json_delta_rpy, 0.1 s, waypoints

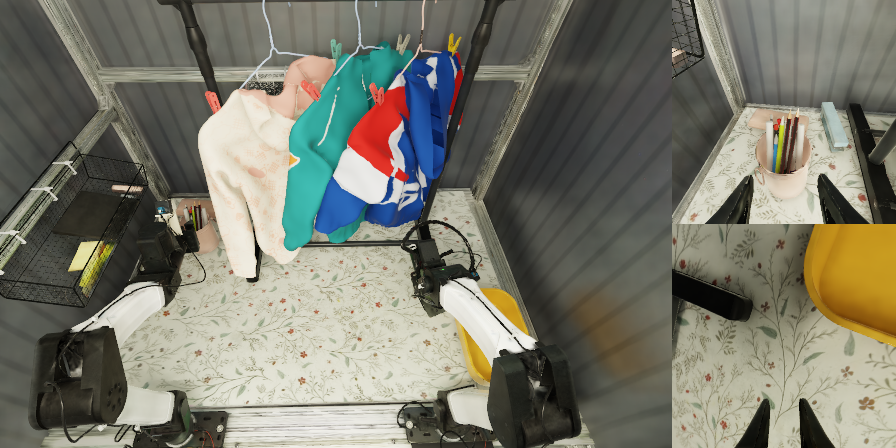R 277 -302 98, 35 -23 -91, -90 -34 -27, 22. L 445 357 208, 93 18 -30, 18 -98 -5, 44. Camera -125 -58 889, 64 0 -77, -2 -100 -1

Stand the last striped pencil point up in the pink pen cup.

{"right": {"position": {"x": 0.4, "y": 0.4, "z": 0.3}, "rotation": {"roll": 0.0, "pitch": 0.3, "yaw": -0.1}}, "left": {"position": {"x": -16.0, "y": -5.9, "z": -2.7}, "rotation": {"roll": -2.3, "pitch": 3.0, "yaw": -1.3}, "grip": 0.49}}
